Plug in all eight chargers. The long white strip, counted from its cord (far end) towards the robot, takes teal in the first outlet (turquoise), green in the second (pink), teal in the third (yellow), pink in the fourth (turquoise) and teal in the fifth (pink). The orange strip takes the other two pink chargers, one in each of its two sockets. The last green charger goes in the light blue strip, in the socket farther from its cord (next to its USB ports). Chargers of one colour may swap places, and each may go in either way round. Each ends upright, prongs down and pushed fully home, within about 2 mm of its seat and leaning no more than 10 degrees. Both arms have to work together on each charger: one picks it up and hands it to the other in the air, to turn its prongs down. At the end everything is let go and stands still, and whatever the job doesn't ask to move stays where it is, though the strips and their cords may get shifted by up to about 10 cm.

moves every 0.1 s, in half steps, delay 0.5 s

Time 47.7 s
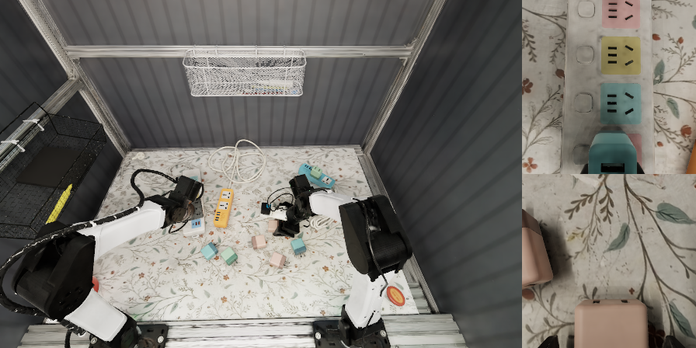C551 R512696349447584504508500600067 L435684358488585551597500523026

L504506498
L503506499
L502506501
L502506501
L503506499
L503506499
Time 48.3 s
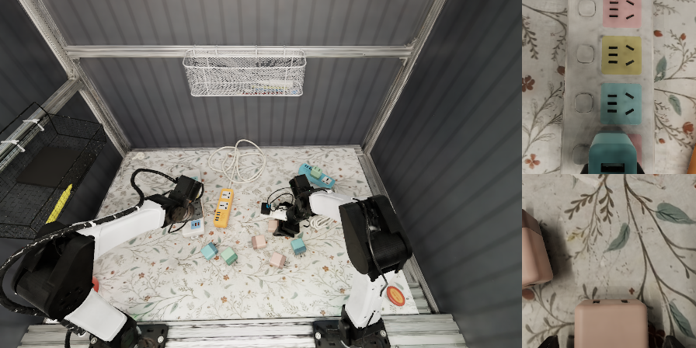C551 R512696349447584504508500600067 L435684358488586550597500523026

L500506500
L498506499
R500500500500500500460 L498504499499498502520
R500500500500500500460 L500504500499500502520
R500500500500500500477 L498504499499500502516
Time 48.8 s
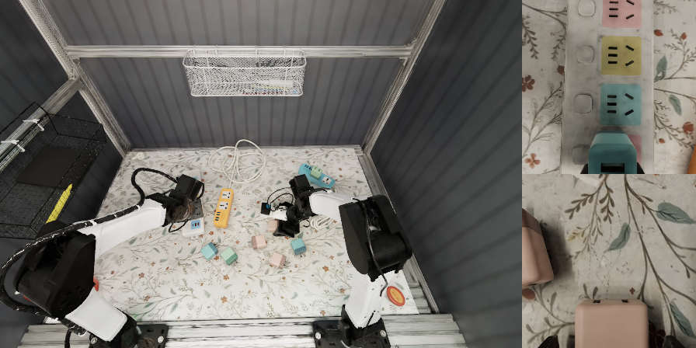C551 R512696349447584504508500600067 L435684358487586549597501524026

R500500500500500500487 L499494502
R500500500500500500487 L499490502
R499498502500500500487 L499490502
R500492500 L499482502503500499517
R500484500 L500472500503500499517
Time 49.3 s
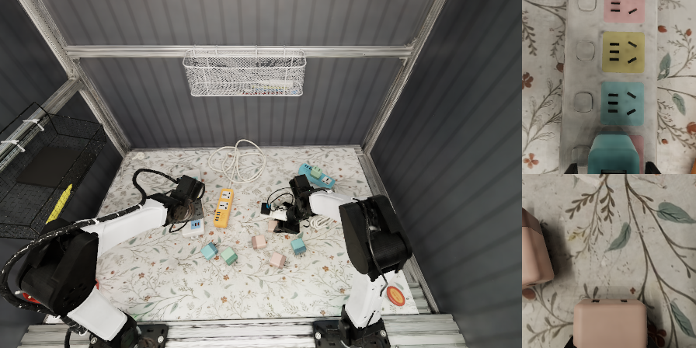C551 R512696349447584504508500600039 L435686358487587548597502524044

R495470501501500503490 L501450498503500499509
R489454503501500505490 L501430498
R476436505502498513490 L502414492
R463416508504498521490 L504412486502500497500
R445402511507498532490 L515422474499502486500
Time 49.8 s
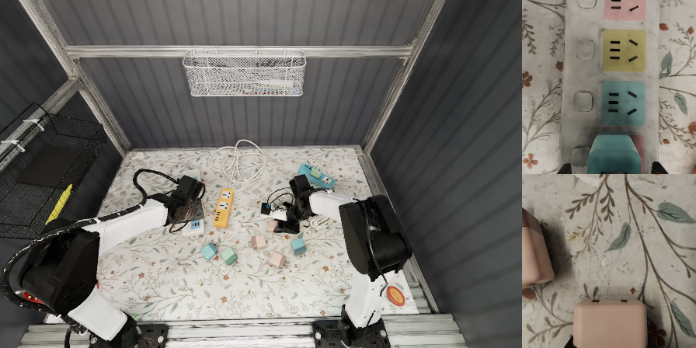C551 R512696349447584504508500600039 L435686358487587547597502524056

R430396512507498539490 L525430466497506477500
R419400510505496547490 L544434456497510461500
R412404511504496551490 L561432452500512449500
R407402515507496555490 L573430450501514440500
R405400516509496556490 L579430449500516433500
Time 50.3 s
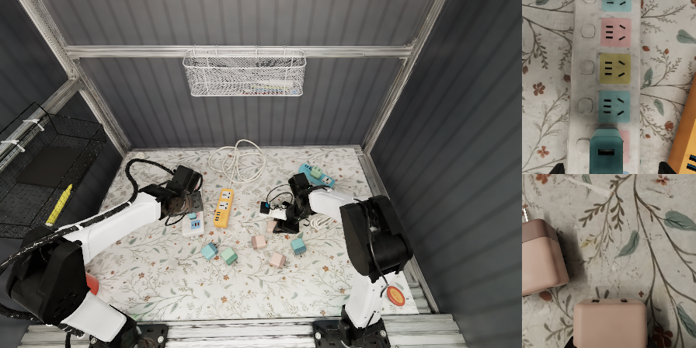C551 R510692347445583501507504600039 L436673359488586550597499524060

R404398517509496559490 L583438447499518432500
R406396517509496559490 L584444445499520432500
R412400515508496558490 L583450449499520432500
R418408509505496554490 L584452452501520431500
R428418508505496550490 L576474461503518439500
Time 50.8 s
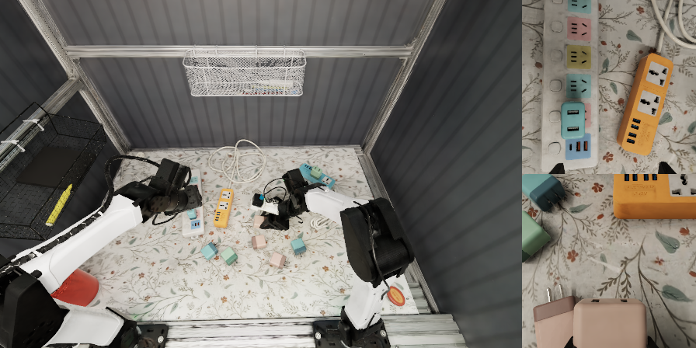C551 R497682346428569498504508600039 L443659353512584553595474520060

R438426507505496542490 L569494466504516446500
R453440509505496535490 L552510479505512461500
R466452510506498529490 L538514490506510471500
R479466508505498519490 L527500497508506479500
R487476506505498515490 L521488501509506485500
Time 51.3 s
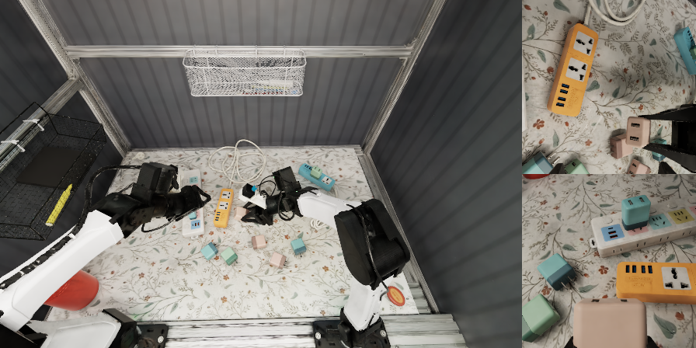C551 R481670347411546497501508600039 L455649345546572551579441513060

R490478506506498510490 L516484500509506489500
R492482505507498509490 L514486496507506492500
R494484503507498509490 L513490494504506493500
R494484503507498509490 L511492493504506493500
R495488501506498506490 L509494493503504495500
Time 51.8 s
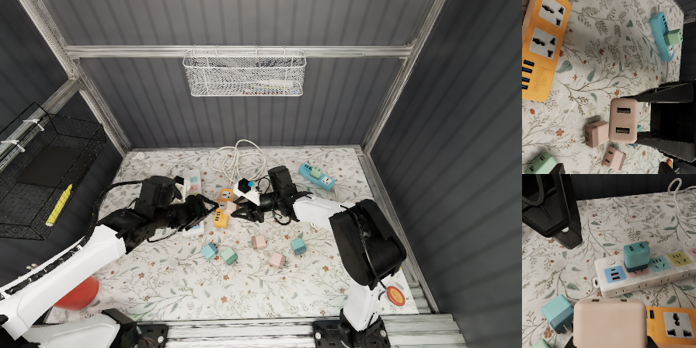C551 R475664348406533497500508600039 L461654341559564549569428511060

R496492502 L505496496
L504496498
hold
hold
hold
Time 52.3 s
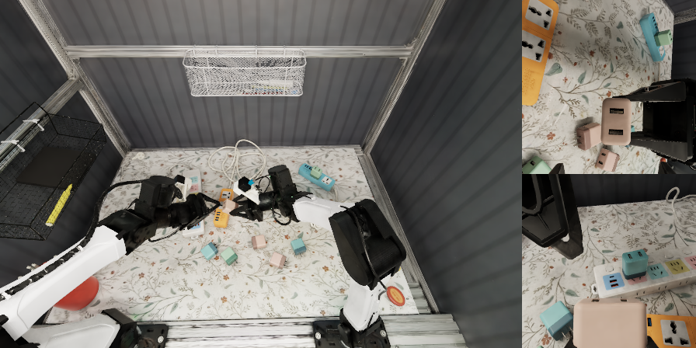C551 R474662348405530497499506600039 L463653342562561550566426509060

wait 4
L508510507
L517516515
L523522523
L525530529
L521528531
L521520531
L518518532
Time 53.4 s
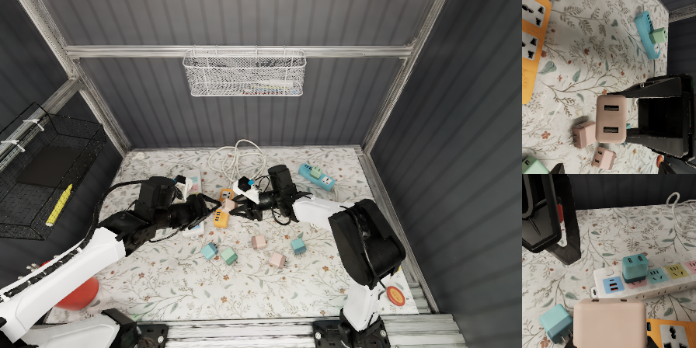C551 R474662348404529497499505600039 L464652341564559549565424507060

L520518533
L518514532
L519512530
L513504526
L507498523
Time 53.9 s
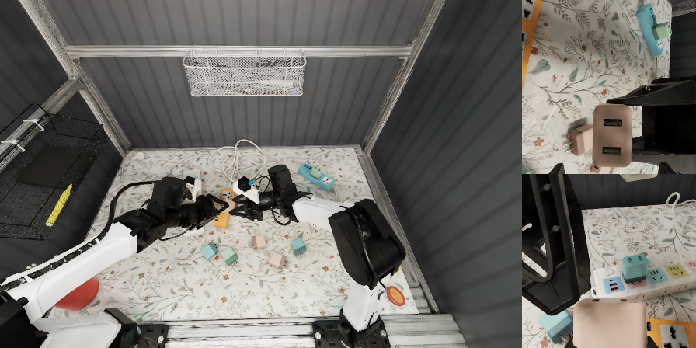C551 R474662348404529497499505600039 L469657343564560547565425507060

L504494521
L502494520
L501496517
L503494515
L500494512
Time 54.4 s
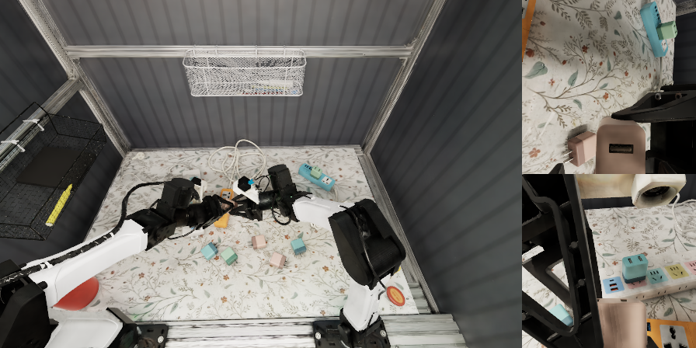C551 R474661349404529497499506600039 L472660345564561547565425508060

L500494507
hold
hold
hold
L500500500500502500460
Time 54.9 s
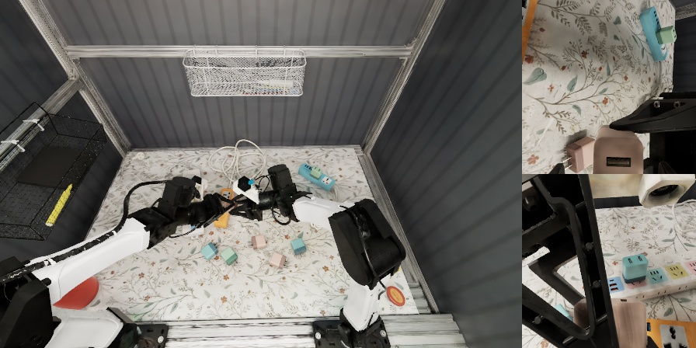C551 R474661349404529497499506600039 L472660347563560548566425508060

L500500500500502500460
L500500500500502500467
L501500498500502500484
L501500498500502500485
L501500498500502500485
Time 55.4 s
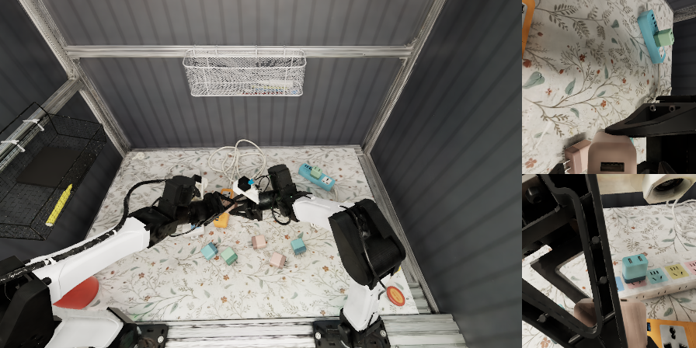C551 R474661349404529497499506600039 L472660348563560549565425507052

hold
R500500500500500500521
R500500500500500500521
R500500500500500500516
R501502498
R501502498
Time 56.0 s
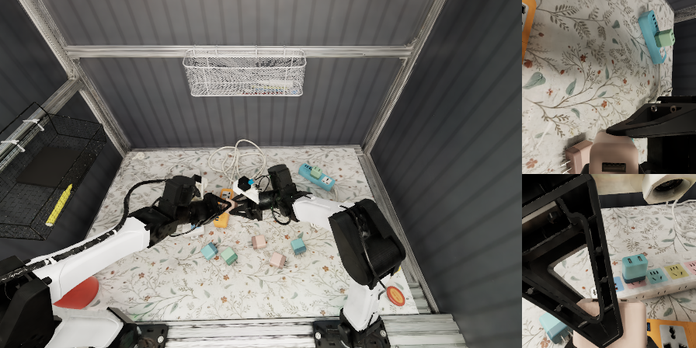C551 R474661349404529497499506600039 L472660348563560549566425507025

R501502498
R514498499 L492500505500498504490
R527496497 L485502510498498511490
R557500482499504490500 L464508525497494524490
R585502467496508484500 L442516535496490537490
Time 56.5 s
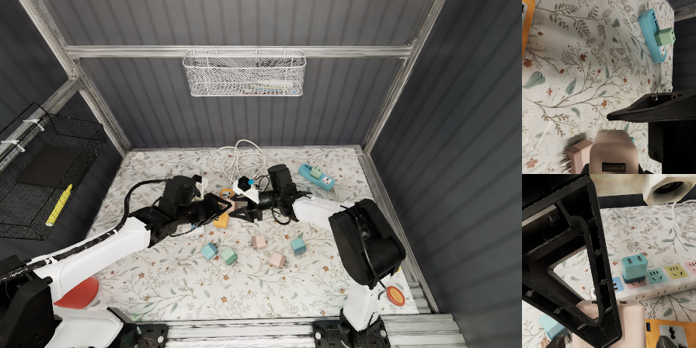C551 R474661349404529497499505600059 L472660348563560549566425507025

R605514437493514468500 L416526548496486551490
R611526419495520458500 L401536550494484561490
R610550405492524447508 L392542550493484568490
R611570398487528439509 L388546548491484571490
R616580401485532435505 L384546543488484575490
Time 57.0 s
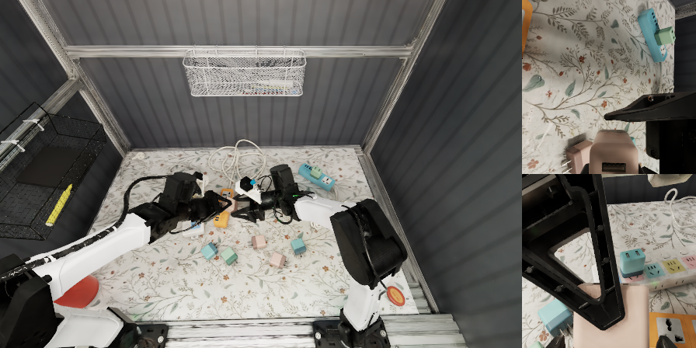C551 R477662349405531498500506600059 L472658350561562548569428506025

R621584402486534434500 L382542542490482576490
R616580406487532436500 L383540537490484573490
R609576409487530439500 L383540533492484569490
R588562429487526451500 L396540520490486559490
R570552441487520460500 L407538508492486549490
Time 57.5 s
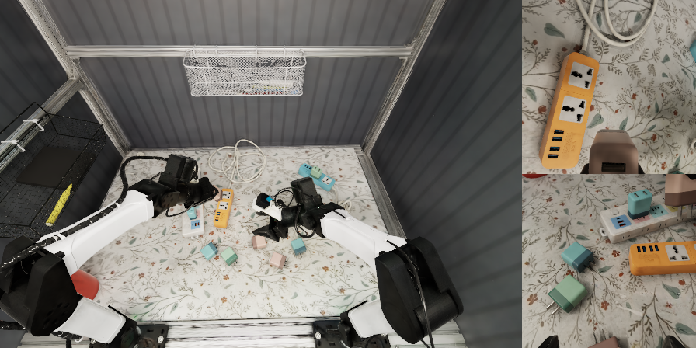C551 R496666334416554510515505599067 L458660362535578552587453512025

R547538463488516472500 L430530496493490535490
R531528474491512483500 L447524492497492524490
R521520480492508490500 L460520488497492517490
R515514483493506496500 L466520487496492514490
R510510483495504497500 L470518487496492511490
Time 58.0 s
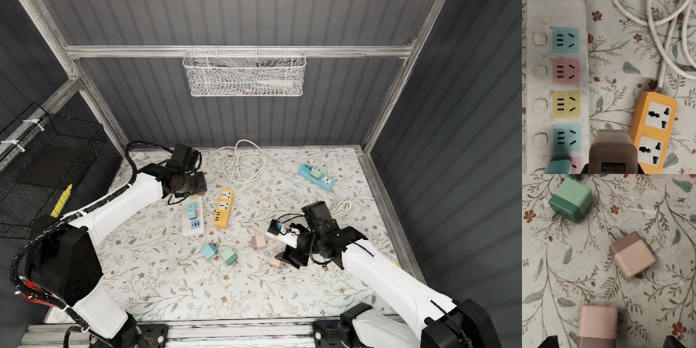C551 R514676320441578520532499595067 L442666371502586551597487518025

R509510485495504497500 L472516488497494510490
R508508486496504500500 L472516488497494510490
R503506490 L472516488497494510490
R501502494 L476512490498494508490
L485504494500496504490
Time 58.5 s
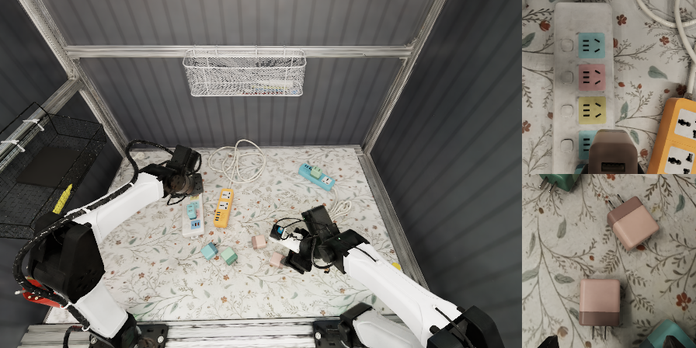C551 R518679318449583521536498593067 L438668372494586551598495519025

L493498496
L498496499
L500494500
L500494500
L500494500
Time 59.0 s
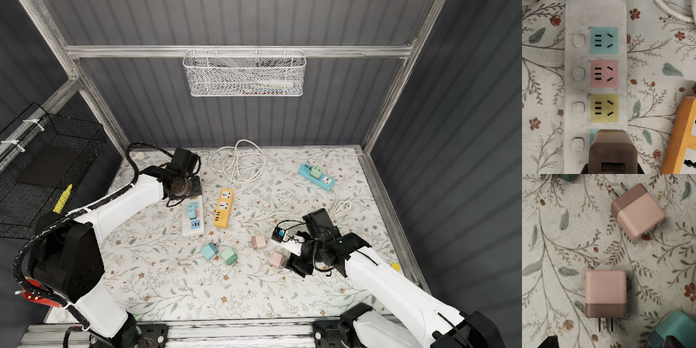C551 R519680316450584520538500593067 L435670371490586549598499521025

L500494500
L500494500
L503496499
hold
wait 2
L501508498
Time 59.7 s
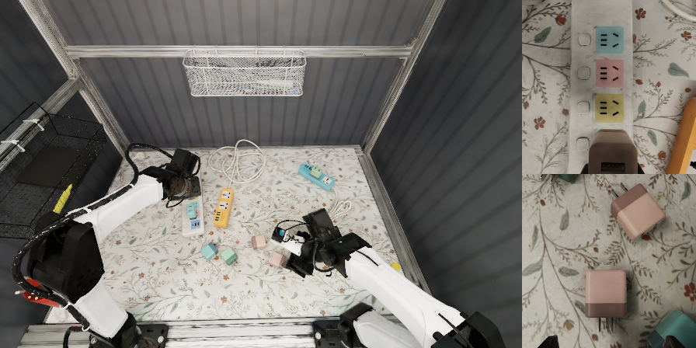C551 R519680316450584520538500593067 L434670370489586549598500522025

L498514496
L496522495
L494524499
L496520500
L497514501
L500508500
L500508500
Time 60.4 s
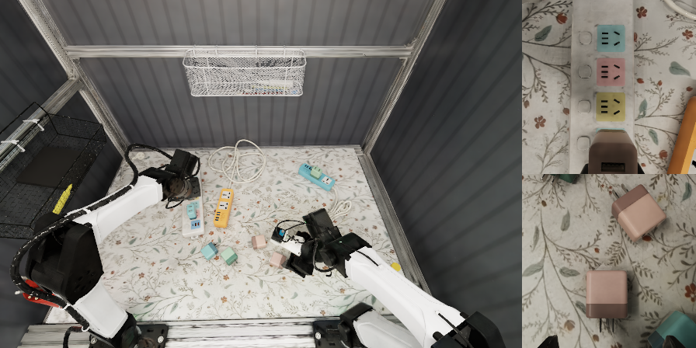C551 R519680316450584520538500593067 L434671370488586549598500522025

L500510500
L502508501
L502508504
L504506505
L502506504
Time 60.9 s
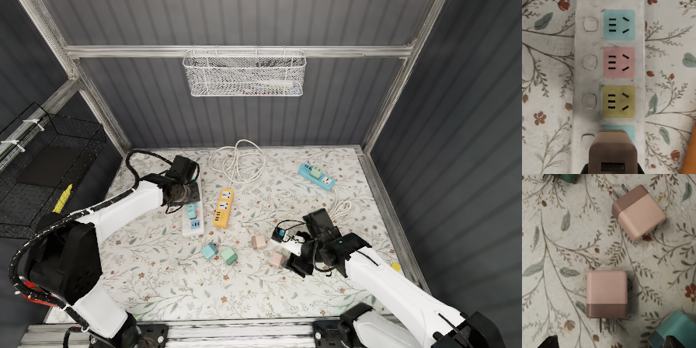C551 R519680316450584520538500593067 L432676368488587549597501523025

L502506504
L502502504
L502502504
L501502503
L501502503
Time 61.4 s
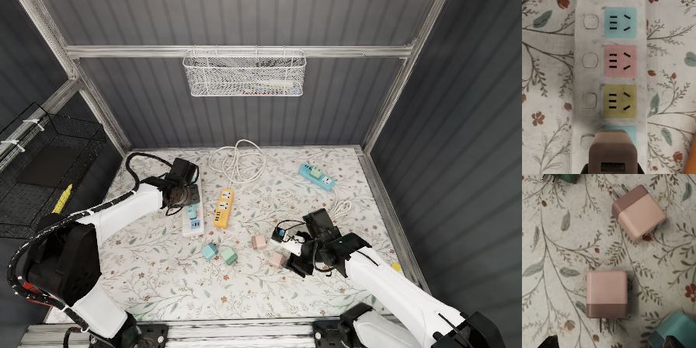C551 R519680316450584520538500593067 L432677368488586549597500523025

L503502502
L503504502
L504504500
L503504499
L503504499
hold
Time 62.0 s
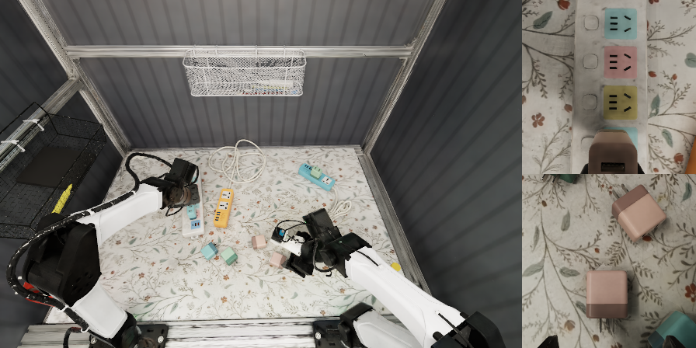C551 R519680316450584520538500593067 L432677368488586550597500523025

hold
R489520503501500498492 L502506497
R478538506501500498492 L503508495
R473558507499502497495 L503512495
R475570511 L503512495
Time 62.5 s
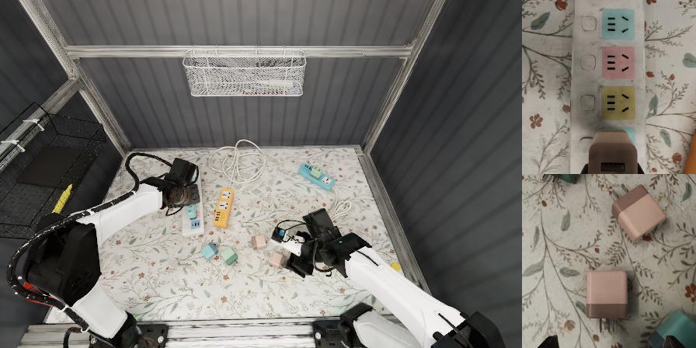C551 R519680316450584520538500593067 L432677368489586550598499522025

R483560518503506499500 L502512497
R487550522504506500500 L503512499
R490538522506506501500 L503512499
R492534518507504500500 L503514499
R495522513505504499500 L503516499
R498514511 L504518498
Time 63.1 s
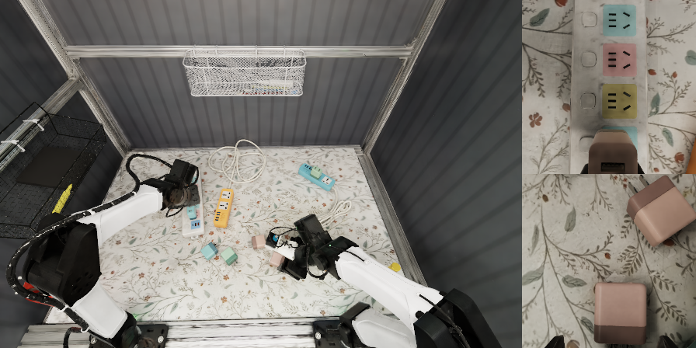C551 R515688315450585517535503594060 L432678368489586550598500522025

R499508509 L503518499
R501510505 L504520498
R503512502 L503528495
R504510500 L501534494
R504508500 L501544491495500501490
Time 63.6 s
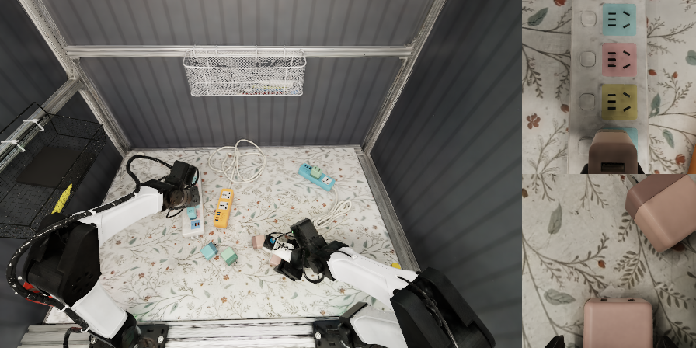C551 R513694316449584519536501593060 L432679368489586551598499522025

R503504499 L501548491494500503490
L500554488491500504490
L499554486489500503490
L498564480489500503490
L497574477486500504490
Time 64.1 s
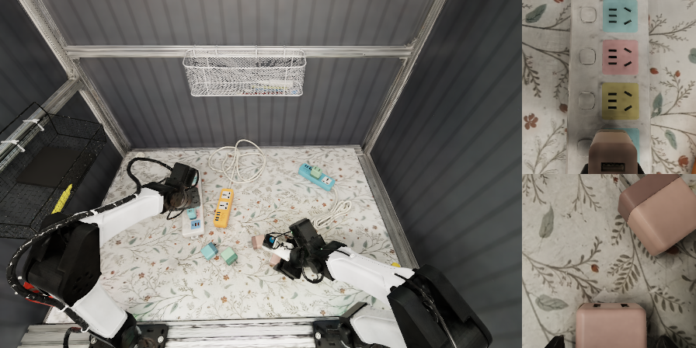C551 R513695317450584520538500593060 L432681368490585551598499522025

L496584472484500504490
L495594465478502506490
L494600459474502505490
L494606455471502506490
L492590454471502506490
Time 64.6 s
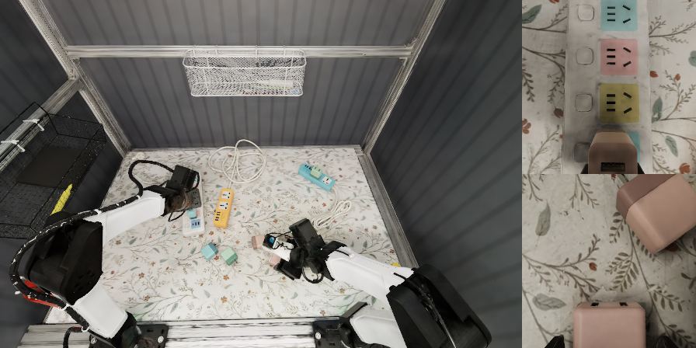C551 R513695318450584521538500592060 L432683369490584554597497522025

L493574456471502506490
L494560459474500505490
L495550462474500505490
L494542466475500506490
L496534467475500506490
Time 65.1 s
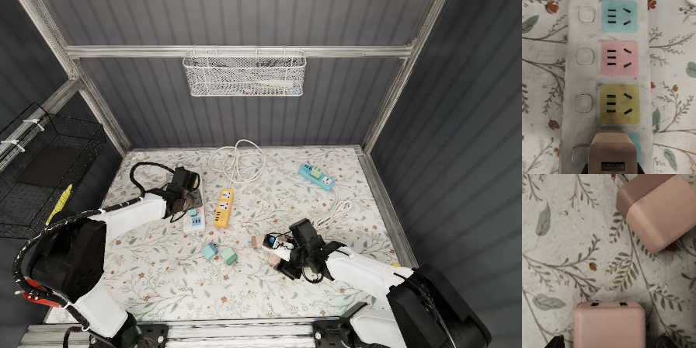C551 R513695318450584521538500592060 L432684371490581558597496522026

L497530470476500505490
L498524471479500504490
L498518476482500503490
L501512479485500503490
L500506484486500504490
L501508487487500502490
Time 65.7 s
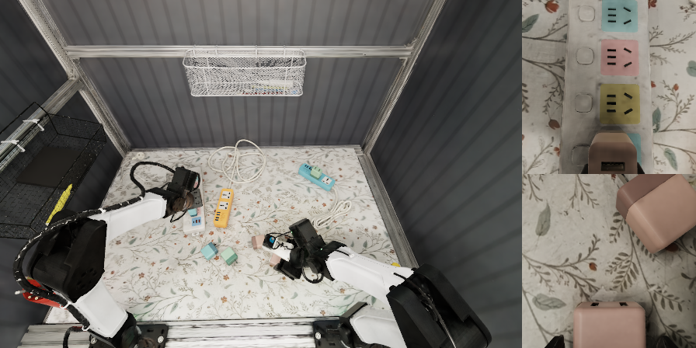C551 R513695318450584521538500592060 L432684370490582557597497522026

L500506488490500501490
L501506491492500502490
L502506492492500502490
L502506492493500500490
L502506492493500500490
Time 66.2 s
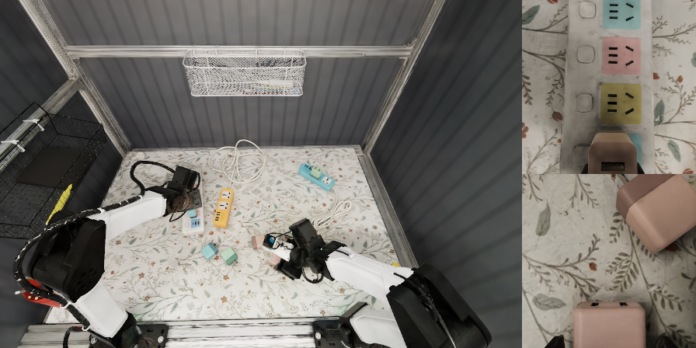C551 R513695318450584521538500592060 L432684369490584553598498522026

L501506494495500501490
L503508495
L502506497
L499506497
L498506496
